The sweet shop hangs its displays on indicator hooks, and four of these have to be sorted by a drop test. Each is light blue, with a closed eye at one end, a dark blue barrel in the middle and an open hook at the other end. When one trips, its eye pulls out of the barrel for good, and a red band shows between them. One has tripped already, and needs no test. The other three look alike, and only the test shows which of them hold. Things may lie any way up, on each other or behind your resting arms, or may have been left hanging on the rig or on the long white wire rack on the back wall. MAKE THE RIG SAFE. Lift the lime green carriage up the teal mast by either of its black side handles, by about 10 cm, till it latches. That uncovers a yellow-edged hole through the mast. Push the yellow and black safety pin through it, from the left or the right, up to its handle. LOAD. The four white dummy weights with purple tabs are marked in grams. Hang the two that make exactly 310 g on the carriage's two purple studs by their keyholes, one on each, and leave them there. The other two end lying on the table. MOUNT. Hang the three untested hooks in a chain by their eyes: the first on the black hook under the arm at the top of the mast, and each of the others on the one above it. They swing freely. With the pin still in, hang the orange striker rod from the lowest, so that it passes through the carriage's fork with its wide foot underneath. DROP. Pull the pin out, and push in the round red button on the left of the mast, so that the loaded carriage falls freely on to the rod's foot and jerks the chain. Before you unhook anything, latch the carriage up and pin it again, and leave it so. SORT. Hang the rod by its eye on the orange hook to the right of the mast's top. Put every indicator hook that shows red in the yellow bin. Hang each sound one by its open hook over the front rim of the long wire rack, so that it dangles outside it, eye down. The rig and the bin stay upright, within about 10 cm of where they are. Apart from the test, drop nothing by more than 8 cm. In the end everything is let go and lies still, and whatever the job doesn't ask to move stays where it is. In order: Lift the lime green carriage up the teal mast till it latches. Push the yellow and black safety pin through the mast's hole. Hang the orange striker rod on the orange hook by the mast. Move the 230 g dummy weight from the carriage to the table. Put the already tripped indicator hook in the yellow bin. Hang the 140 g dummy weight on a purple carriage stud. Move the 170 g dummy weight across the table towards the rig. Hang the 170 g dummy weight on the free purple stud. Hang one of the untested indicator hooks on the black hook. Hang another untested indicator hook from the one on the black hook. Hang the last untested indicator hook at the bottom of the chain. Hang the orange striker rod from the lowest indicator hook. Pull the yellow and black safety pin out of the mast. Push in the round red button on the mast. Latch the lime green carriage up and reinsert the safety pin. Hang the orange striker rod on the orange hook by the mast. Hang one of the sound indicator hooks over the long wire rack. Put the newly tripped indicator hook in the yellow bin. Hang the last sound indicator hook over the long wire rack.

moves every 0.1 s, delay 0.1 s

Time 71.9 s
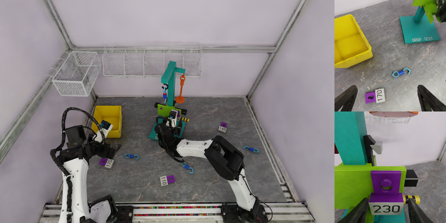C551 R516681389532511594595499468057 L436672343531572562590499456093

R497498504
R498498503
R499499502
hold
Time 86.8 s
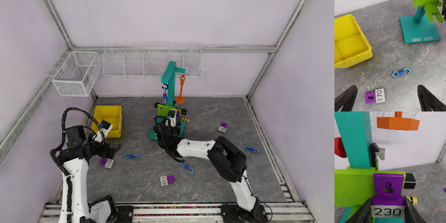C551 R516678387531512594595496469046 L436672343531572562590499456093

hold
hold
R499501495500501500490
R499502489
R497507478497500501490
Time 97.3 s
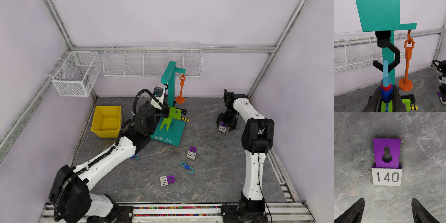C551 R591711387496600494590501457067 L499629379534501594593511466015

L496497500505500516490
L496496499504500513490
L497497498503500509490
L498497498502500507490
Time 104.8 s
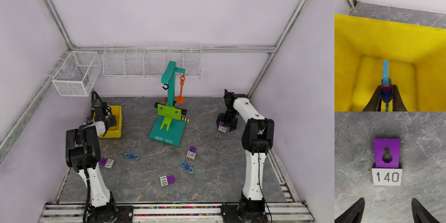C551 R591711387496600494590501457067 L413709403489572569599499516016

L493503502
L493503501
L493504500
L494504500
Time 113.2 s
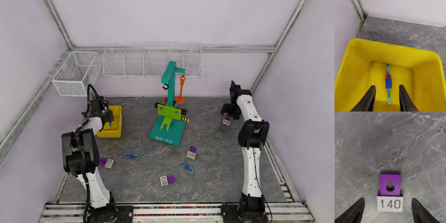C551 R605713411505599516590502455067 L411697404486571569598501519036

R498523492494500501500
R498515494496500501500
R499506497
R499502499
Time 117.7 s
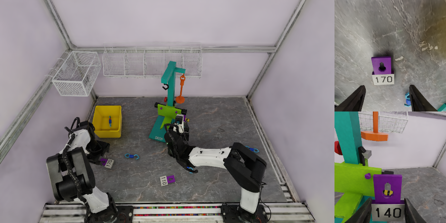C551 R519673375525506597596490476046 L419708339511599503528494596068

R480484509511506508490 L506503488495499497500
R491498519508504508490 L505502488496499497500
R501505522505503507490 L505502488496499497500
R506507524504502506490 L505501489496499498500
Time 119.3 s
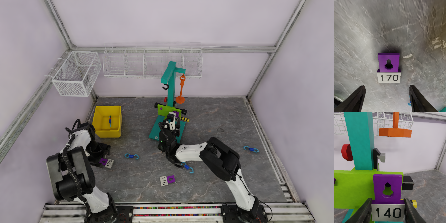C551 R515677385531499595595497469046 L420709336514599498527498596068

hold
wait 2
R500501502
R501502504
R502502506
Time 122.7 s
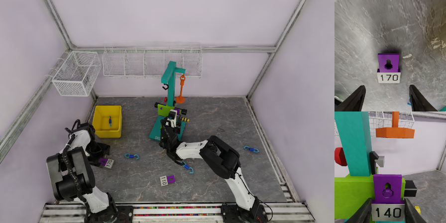C551 R517677390531499595595499469046 L420709336514599498527498596068

R500500504
R499500502
hold
R498500500500500501490
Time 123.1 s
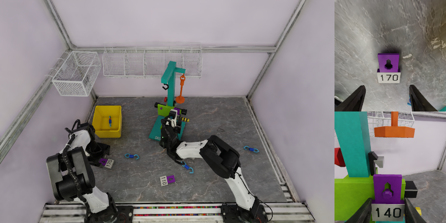C551 R517677390531499595595499469046 L420709336514599498527498596068

R497500498501500502490
R497501498502500505490
R497503498502499507490
R497504498500499501490
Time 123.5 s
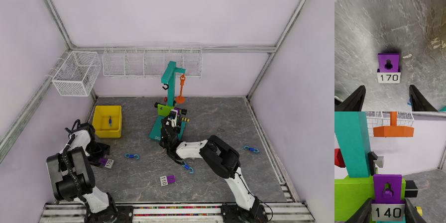C551 R516677390531499595595502469046 L420709336514599498527498596068

R498504497498500493490
R498506497497500489490
R498507497496500488490
R498507497499500496490
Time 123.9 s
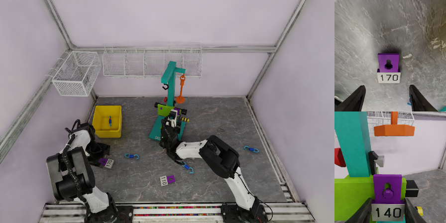C551 R516677390531498595595500469046 L420709336514599498527498596068

R498508497501500503490
R498508497501500503490
R498508497500500501490
R498508497
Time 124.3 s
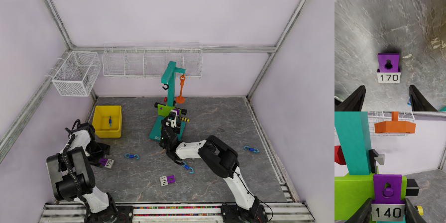C551 R516678390531498595595501469046 L420709336514599498527498596068

R498508497
R498507496
R498507497
R498507497
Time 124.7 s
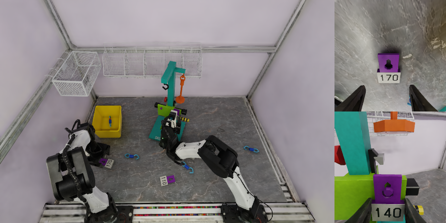C551 R516678390531498595595502469046 L420709336514599498527498596068

R498507497
R499507497
R500506498
R501505499
R501503499
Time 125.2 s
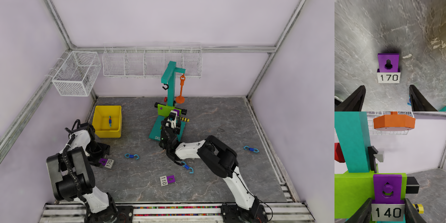C551 R516680390531498595595501469046 L420709336514599498527498596068

R501501499
hold
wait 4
R501501499499500499514 L500499499501509501500
R501500499499500499513 L501498499501518502500
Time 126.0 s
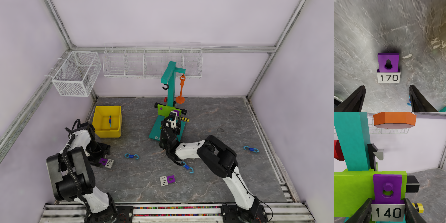C551 R516680390531498595595501469048 L420709336514599498527498596068

R500496494499500499510 L501497500501529504500
R498489489 L502497500501538505500
R494489479497496499500 L502497499500544505500
R490488471495492499500 L502496497499547506500
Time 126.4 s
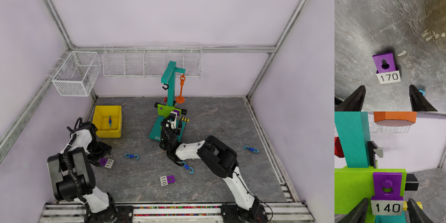C551 R516681388530499595595498470058 L420708337509600497553498584068

R501490466489484500500 L501496496498548506500
R514493466483476502500 L502496495498548506500
R534494465476472502500 L501496495497548506500
R543495464472470502500 L501497494496548506500
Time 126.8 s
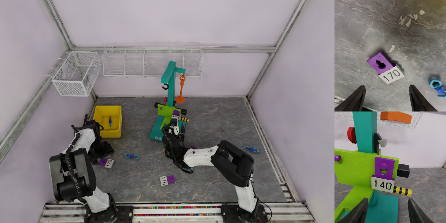C551 R520679375511515598599489491058 L421707337501600495584502554068

R555501463468471501500 L501498493494549505500
R560509460466471498500 L501500493493549505500
R562512457466472497500 L501500492492549505500
R561513453467472496500 L502500493493549505500
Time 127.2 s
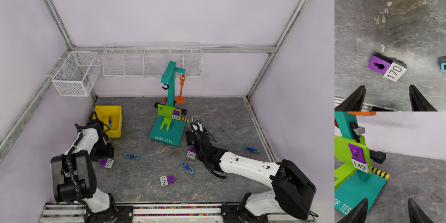C551 R541675366491538592599492513058 L421706336494600494598507517068

R558510451470472495500 L502501492492548505500
R556507448472472495500 L502502491491548506500
R551502449477475496500 L501504491490548506500
R546492453482477498500 L501504492490548506500
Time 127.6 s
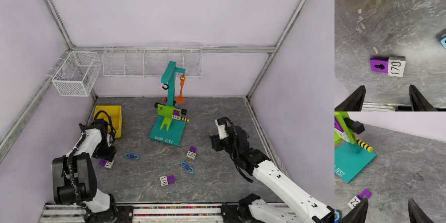C551 R567676355479562576595496530058 L421705336485599493595513472068

R534482463490481500500 L501504494490548506500
R527479471495484500500 L501504496491548506500
R517480481499489500500 L501505497490548506500
R514480490502493500500 L500505498490548506500
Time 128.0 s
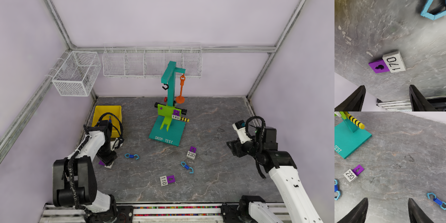C551 R584674344474573564593500538058 L421705335475597495569514429068

R505481496504495500500 L500505499490548506500
R500483500504495500500 L501506500490548507500
R496484502505495501500 L501506501490547508500
R497484503505497501500 L502507502490547508500
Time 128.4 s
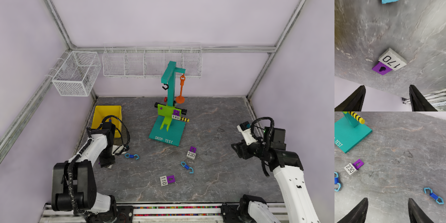C551 R586673342473574562592501540058 L421705335469595499536512408068

R498484504505498501500 L501507503490544508500
R498484504505498501500 L501507503491542508500
R498486504505498500500 L501507502492535507500
R499491503503499500500 L502507501493530506500
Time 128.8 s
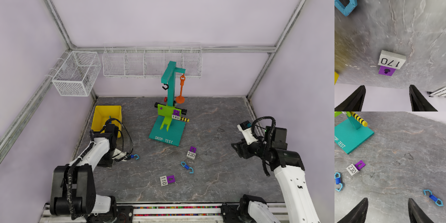C551 R586670343471572563591500542058 L421706336462592507493505400068

R499496502 L502507499494522504500
R500497501 L503508497495515503500
L503507496496510502500
L503507496497507501500
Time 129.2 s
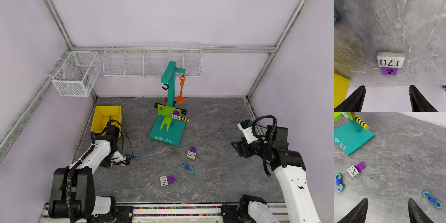C551 R586669343471571564591500542058 L421706337460591511477501403068

L502506496497505500500
L502506496498503500500
L502506495497503500500
L502506495498503500500
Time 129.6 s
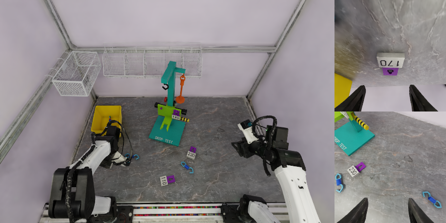C551 R586669343471571564591500542058 L422706337460591511475501403068

L502505496498502500500
L501503497
hold
hold
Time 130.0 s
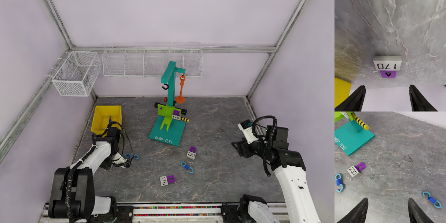C551 R586669343471571564591500542058 L422707336460591511473499404068

hold
L499509500
L498516500
L498519500
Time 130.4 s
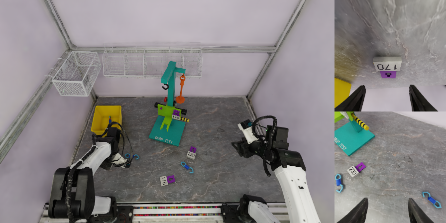C551 R586669343471571564591499542058 L422708336460591511473499404068

L497519502
L498516504
L498514504
L497511503
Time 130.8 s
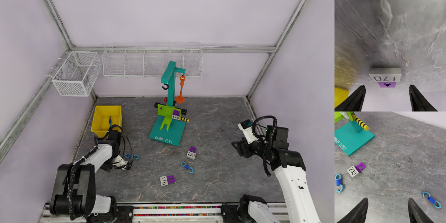C551 R586669343471571564591499542058 L422714336460591511472499404068

L497510502
L497511501
L497513500
L497512500
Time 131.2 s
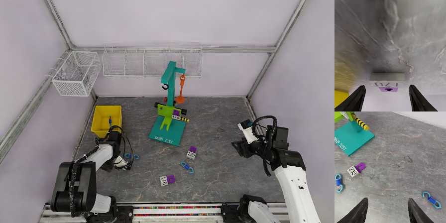C551 R586669343471571564591499542058 L422716336460591512472500404068

L497509500
L497506500
L497505499
L498505498
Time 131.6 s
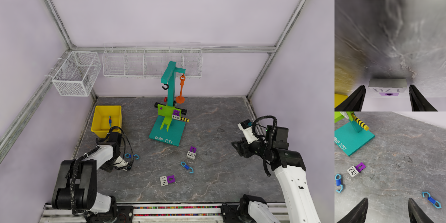C551 R586669343471571564591499542058 L421717337460591513472501404068

L498504498
L498504498
L498503498
L500502499
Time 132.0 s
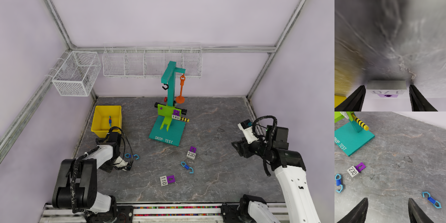C551 R586669343471571564591499542058 L421718336460591511472500404068

hold
hold
hold
L501501500499500500467
L501501500499500500467
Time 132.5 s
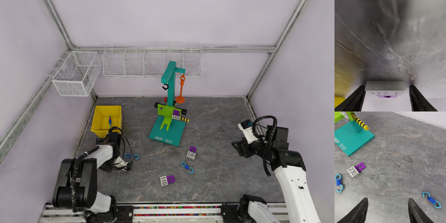C551 R586669343471571564591499542058 L420718336459591510473499404053

L501500501500500500482
L501500500500500499490
L501500500500500499490
L501500500500500499490
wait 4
L503490493497499499490
L505480486494499498490
